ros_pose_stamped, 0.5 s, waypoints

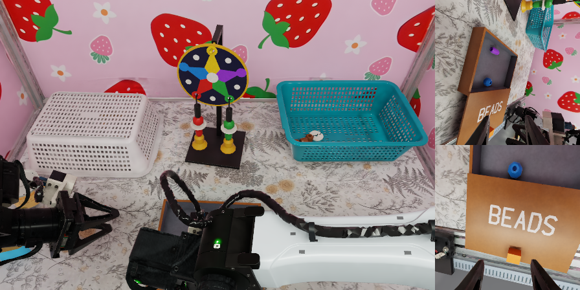R 84 37 140, 19 17 -97, 10 -98 -15, 54. L 205 202 172, 38 -78 -50, 22 -45 87, 39. Camera -119 0 714, 69 1 -73, 1 -100 0
right_pose: {position: {x: 0.0844, y: 0.0373, z: 0.1397}, orientation: {x: -0.991, y: -0.044, z: -0.098, w: 0.081}}
right_gripper: {position: 0.0545}
left_pose: {position: {x: 0.2047, y: 0.2016, z: 0.1724}, orientation: {x: 0.843, y: 0.193, z: 0.113, w: 0.489}}
left_gripper: {position: 0.0393}

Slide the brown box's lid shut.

right_pose: {position: {x: 0.0386, y: 0.0321, z: 0.1000}, orientation: {x: -1.000, y: 0.023, z: 0.004, w: 0.000}}
right_gripper: {position: 0.0546}
left_pose: {position: {x: 0.2048, y: 0.2017, z: 0.1723}, orientation: {x: 0.843, y: 0.193, z: 0.112, w: 0.489}}
left_gripper: {position: 0.0402}
